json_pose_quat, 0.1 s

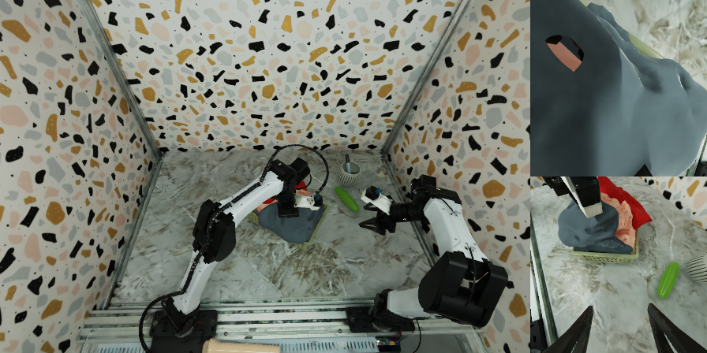R 273 -283 177, 32 62 -72, 88 -47 -1, 70. L 313 -43 123, -1 -22 -97, -100 1 1, 4. Camera -125 62 875, 64 -2 -77, -2 -100 0
{"right": {"position": [0.273, -0.283, 0.177], "rotation": [0.200, -0.795, -0.475, -0.320], "gripper": 0.070}, "left": {"position": [0.313, -0.043, 0.123], "rotation": [0.084, 0.698, -0.707, 0.075], "gripper": 0.004}}

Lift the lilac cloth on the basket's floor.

{"right": {"rotation": [0.199, -0.795, -0.476, -0.321]}, "left": {"position": [0.309, -0.040, 0.182], "rotation": [0.088, 0.692, -0.706, 0.123], "gripper": 0.000}}
